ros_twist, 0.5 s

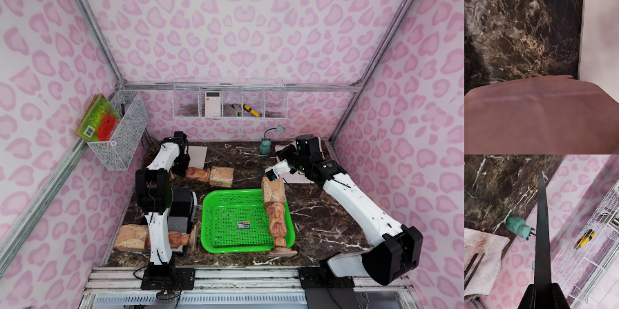R 395 -143 277, 75 33 -57, 35 53 77, 15. L 467 306 72, 16 7 -99, 98 -11 15, 53. Camera -119 52 889, 65 0 -76, -1 -100 -1

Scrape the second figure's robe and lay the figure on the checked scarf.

right_twist: {linear: {x: 0.006, y: 0.149, z: 0.006}, angular: {x: -0.06, y: -0.05, z: 0.31}}
right_gripper: {position: 0.000}
left_twist: {linear: {x: -0.003, y: -0.028, z: 0.051}, angular: {x: 0.26, y: -0.03, z: 0.00}}
left_gripper: {position: 0.013}
